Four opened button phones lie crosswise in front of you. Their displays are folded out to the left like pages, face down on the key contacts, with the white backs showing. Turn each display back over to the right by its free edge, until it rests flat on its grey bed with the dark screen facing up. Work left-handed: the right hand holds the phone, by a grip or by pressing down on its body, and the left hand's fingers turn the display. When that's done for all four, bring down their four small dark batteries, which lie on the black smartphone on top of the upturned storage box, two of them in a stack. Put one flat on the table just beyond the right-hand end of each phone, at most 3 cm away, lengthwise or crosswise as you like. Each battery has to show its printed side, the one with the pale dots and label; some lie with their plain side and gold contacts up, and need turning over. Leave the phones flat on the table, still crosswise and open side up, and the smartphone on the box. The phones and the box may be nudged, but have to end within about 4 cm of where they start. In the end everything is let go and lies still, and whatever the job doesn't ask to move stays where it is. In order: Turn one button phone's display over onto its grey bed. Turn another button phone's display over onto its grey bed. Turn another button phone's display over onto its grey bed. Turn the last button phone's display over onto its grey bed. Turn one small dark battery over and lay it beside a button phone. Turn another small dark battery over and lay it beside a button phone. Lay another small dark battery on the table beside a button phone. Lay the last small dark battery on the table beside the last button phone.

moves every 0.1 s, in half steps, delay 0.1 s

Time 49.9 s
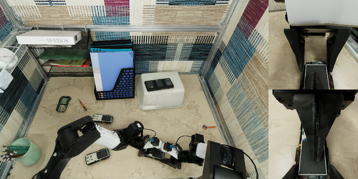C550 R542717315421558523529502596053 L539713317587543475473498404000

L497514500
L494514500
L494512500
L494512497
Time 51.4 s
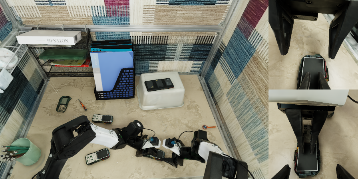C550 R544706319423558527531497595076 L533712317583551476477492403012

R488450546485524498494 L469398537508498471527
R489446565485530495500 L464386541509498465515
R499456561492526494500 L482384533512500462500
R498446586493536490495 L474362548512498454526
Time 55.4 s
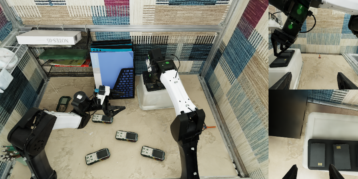C550 R528667401487584552598503520053 L495658360599489510510498401075

R503482519510506496500 L501510501
R502484517510504496500 L501508501
R501490513509504498500 L501508501
R501496507 L501508501
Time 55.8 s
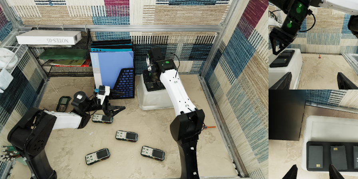C550 R528665402489583555598501518053 L495658360599489510510498401075

R500498506 L501508501
L500508500
L500508500
L500506500
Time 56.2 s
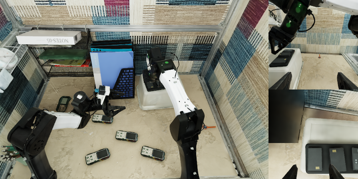C550 R528665403491582556599500517053 L495658360599489510510498401075

R500496497 L500506500
R500494497 L500504503
R500492497
R500490497
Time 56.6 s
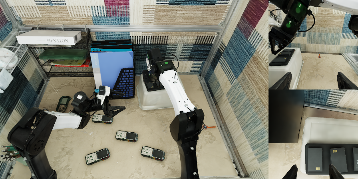C550 R528667403491583556599500517053 L495659360599489511511497401075

R500490497
R500490497
R500490497
R500488497
R500488497
R499490499
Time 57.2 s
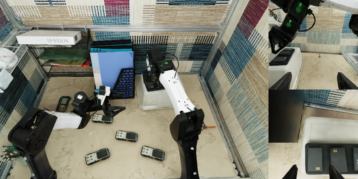C550 R528666403491582556599500517053 L495659360599490511511497401075

R499496499
hold
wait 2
R503520503
R507540505
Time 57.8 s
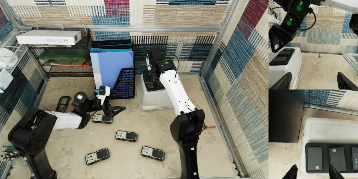C550 R528666403491582556599500517053 L495659360599490511511497401075

R511550506
R511546512
R505532517506498503500
R504522516507498502500
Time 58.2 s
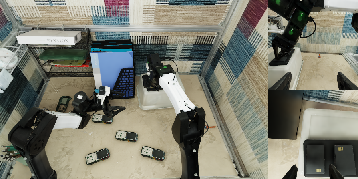C550 R529675402491584553598500517053 L495659360599490511511497401075

R505514514507498502500
R506508513506498500500
R508508512
R509510510
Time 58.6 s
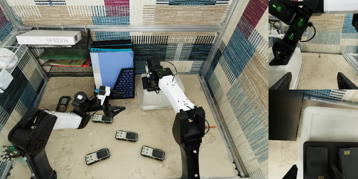C550 R528677402490583555598500518053 L495659360599490511511497401075

R510518508
R510514505
R510512508
R511514506
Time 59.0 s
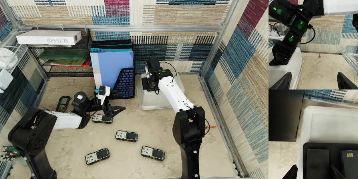C550 R528679403490583556598500518053 L495659360599490511511497401075

R510514505
R511514503
R511512503
R511514503
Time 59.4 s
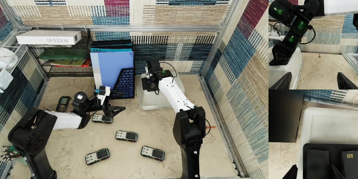C550 R528679403489582557598500518053 L495659360599490511511497401075

R511514503
R511514503
R510512502
R508512500
R506512500
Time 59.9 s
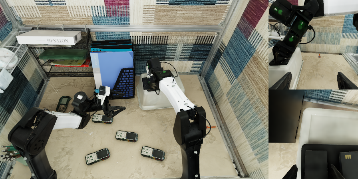C550 R529679404489582557598500519053 L495659360599490511511497401075

R503512497
R503512497
R503512497
R503512497
R503512497
R503512497
R501510499
R501508499
R500506497
R500506497497502500475
R500506497497502500475
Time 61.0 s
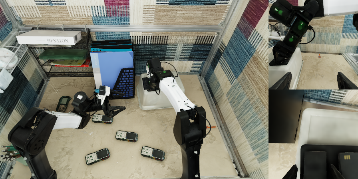C550 R529679404489581557598500519042 L495659360599490511511497401075

R499506496497500500486
R499506496496500498494
R499506496496500498494
R500506497497500500494
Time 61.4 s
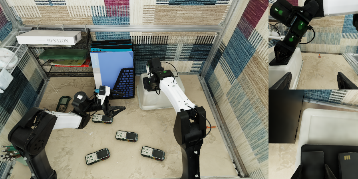C550 R529679404489581557598500519034 L495659360599490511511497401075

R500490497497500500504
R499474496
R496446490497500506500
R492422491498502513500
R482420484500502527500
R473432473498502540500
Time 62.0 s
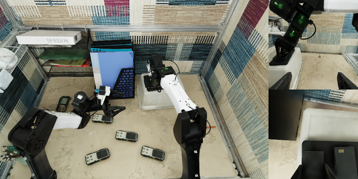C550 R529672403487582555598504518034 L495659360599490511511497401075

R468454459494502549500
R463446450496502558500
R457424453503502562500
R452410462508502565500
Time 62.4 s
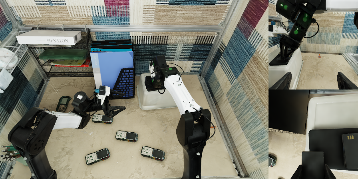C550 R528675395474585546597522513034 L495659360599490511511497401075

R449406471513502567500
R447412472513502567500
R449416471511502568500
R449412471513502567500
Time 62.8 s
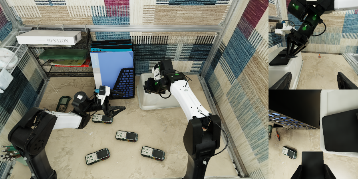C550 R524671387454577545587549507034 L495659360599490511511497401075

R450410472513502567500
R450410472514502569500
R450416472515500567500
R452422471515500567500
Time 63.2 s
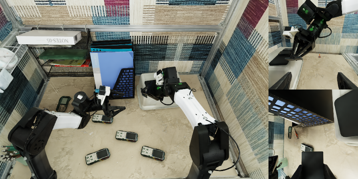C550 R519669380436563544570571500034 L495659360599490511511497401075

R453422472515500567500
R455420471517502569500
R455416471518502567500
R455412468521500567500
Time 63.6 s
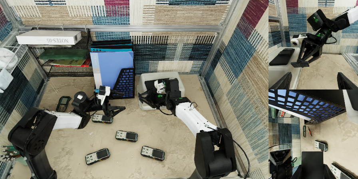C550 R515671373424546546548588492034 L495659360599490511511497401075

R456408473522500566500
R455404471523498560500
R460402477523496552500
R467402479526496546500
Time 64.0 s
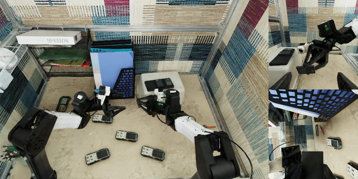C550 R511672368417527549523596486034 L495659360599490511511497401075

R473406482526498541500
R474418478524498535500
R475426479523498531500
R480434484521498526500
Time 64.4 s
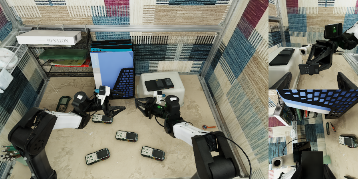C550 R508668365414512550506599487034 L495659360599490511511497401075

R482440486520500525500
R484446488517500525500
R485454492515500519500
R487458495515500513500
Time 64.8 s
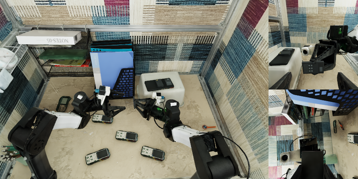C550 R507665362414503550497599489034 L495659360599490511511497401075

R490458498517500509500
R490462498515500508500
R490466498514500506500
R490468498514500506500
